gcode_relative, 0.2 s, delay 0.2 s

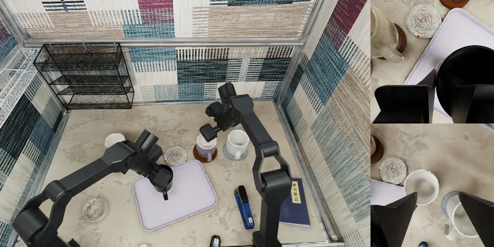R 445 -197 152, 29 21 -94, 55 -84 -2, 70. L 291 54 110, 23 -28 -93, -63 -77 7, 7. Camera -101 -60 883, 63 -1 -78, -4 -100 -2

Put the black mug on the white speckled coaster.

T1 G91 G1 X-32.1 Y-20.4 Z3.2 A0.7 B-3.0 C-9.3 S70.3
T2 G91 G1 X41.1 Y-11.0 Z-0.5 A-0.3 B0.3 C0.8 S0.0
